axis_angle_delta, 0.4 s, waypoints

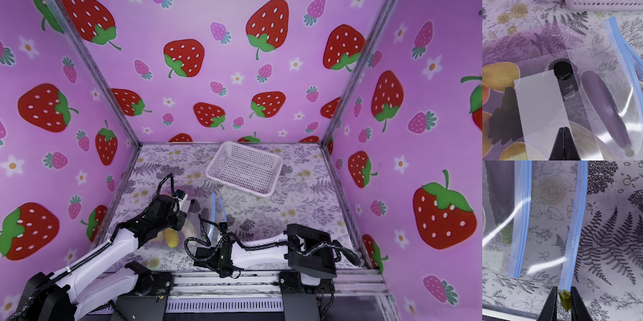R 108 14 50, 41 14 -90, 10 -99 -11, 14. L 245 185 101, 55 -27 -79, -40 -91 3, 0. Camera -110 -59 900, 63 -1 -78, -1 -100 0

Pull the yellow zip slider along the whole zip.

right position: -1.7 0.1 0.2; rotation: 0.75 0.08 0.66 1.6; gripper: 0.0
left position: -0.3 0.6 -1.0; rotation: 0.77 0.54 0.34 2.3
